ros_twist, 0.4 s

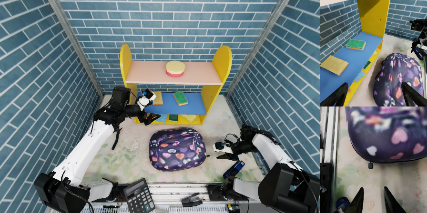R 171 -274 100, 2 58 -81, 100 -4 0, 34. L 325 84 314, 41 -79 -46, -88 -47 1, 93. Camera -57 61 798, 64 -1 -77, -1 -100 1

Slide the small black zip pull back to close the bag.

right_twist: {linear: {x: 0.001, y: 0.000, z: 0.000}, angular: {x: 0.01, y: -0.01, z: 0.00}}
right_gripper: {position: 0.036}
left_twist: {linear: {x: 0.000, y: 0.000, z: 0.000}, angular: {x: 0.00, y: 0.00, z: 0.00}}
left_gripper: {position: 0.094}
